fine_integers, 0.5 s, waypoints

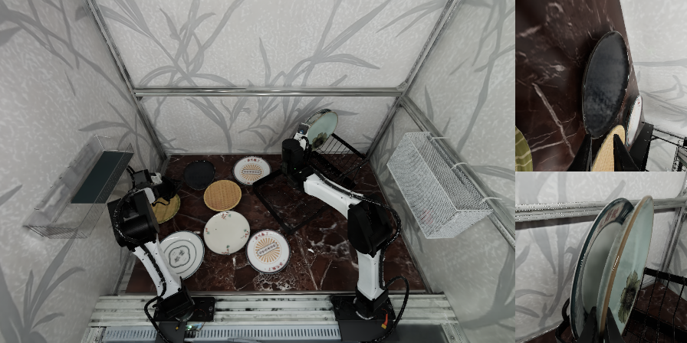R 542 -130 305, 90 -42 -6, -43 -90 -3, 6. L 495 417 72, 72 -42 -54, 41 -37 83, 19. Camera -115 58 897, 64 0 -77, -1 -100 0
54223,-13007,30539,20494,-4952,19411,623,49527,41744,7210,19861,9980,6578,1897

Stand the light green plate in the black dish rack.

53130,-12651,28763,20756,-4482,18637,1806,49527,41744,7210,19861,10008,6594,1835
